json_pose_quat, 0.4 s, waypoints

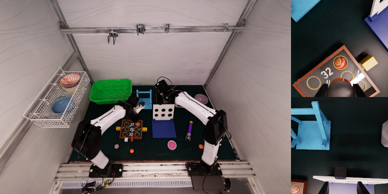R 404 -64 209, 54 6 -84, 2 -100 -5, 38. L 311 123 122, 26 -22 -94, -65 -76 0, 31. Camera -129 57 874, 65 0 -76, -1 -100 -1
{"right": {"position": [0.404, -0.064, 0.209], "rotation": [0.028, -0.959, -0.003, -0.282], "gripper": 0.038}, "left": {"position": [0.311, 0.123, 0.122], "rotation": [0.060, 0.923, -0.342, 0.165], "gripper": 0.031}}

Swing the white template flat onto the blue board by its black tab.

{"right": {"position": [0.422, -0.055, 0.179], "rotation": [-0.001, -0.966, 0.013, -0.260]}, "left": {"position": [0.311, 0.122, 0.122], "rotation": [0.063, 0.923, -0.342, 0.166], "gripper": 0.027}}
